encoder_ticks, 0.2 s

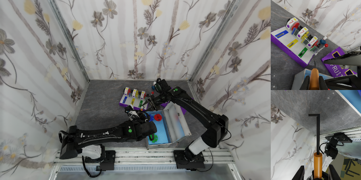R joints 35 91 88 -56 -41 94, 246 3 258, -8 75 -66, -76 -47 -44, 37. L joints -78 76 63 -41 -62 -88, 210 42 269, 93 -9 -36, 14 -82 55, 15. Camera -127 73 901, 63 -1 -77, -1 -100 1
2445,3089,3051,1413,1583,3115,37,1157,2914,2762,1585,1342,1046,15

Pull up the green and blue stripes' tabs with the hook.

2432,3090,3069,1380,1573,3090,38,1158,2914,2771,1609,1345,1043,0
